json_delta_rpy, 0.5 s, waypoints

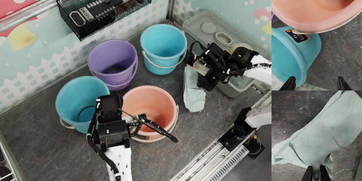R 241 -253 161, 33 6 -94, 19 -98 1, 9. L 290 173 234, 44 -12 -89, -84 29 -46, 52. Camera 7 286 962, 41 -32 -86, -62 -79 0

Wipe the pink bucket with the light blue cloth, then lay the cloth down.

{"right": {"position": {"x": -8.8, "y": 0.2, "z": -56.2}, "rotation": {"roll": -0.8, "pitch": 5.7, "yaw": 0.6}, "grip": 0.00}, "left": {"position": {"x": 52.4, "y": 33.3, "z": 0.9}, "rotation": {"roll": -0.2, "pitch": 1.9, "yaw": 5.6}, "grip": 0.61}}
